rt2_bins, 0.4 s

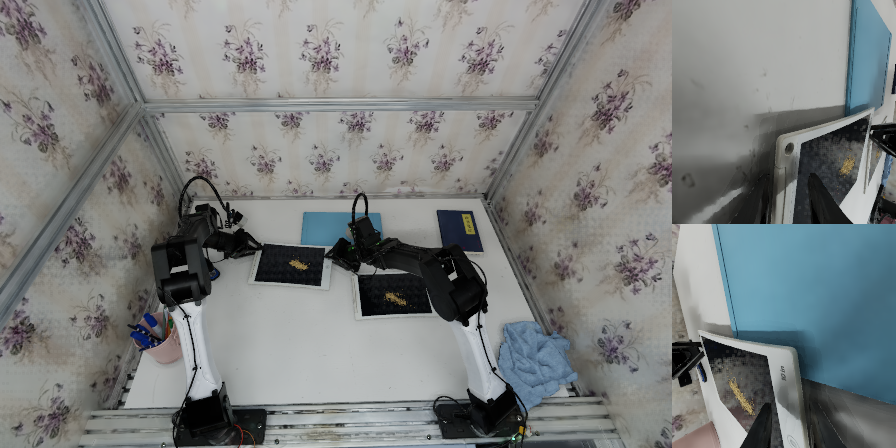R 459 42 21, 34 64 -69, -15 -69 -71, 24. L 498 285 21, 22 -72 -66, -4 -68 73, 24. Camera -129 56 882, 65 -3 -76, -3 -100 2

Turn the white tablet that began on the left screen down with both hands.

0 123 126 130 139 97 145 195 125 131 134 119 108 117 194
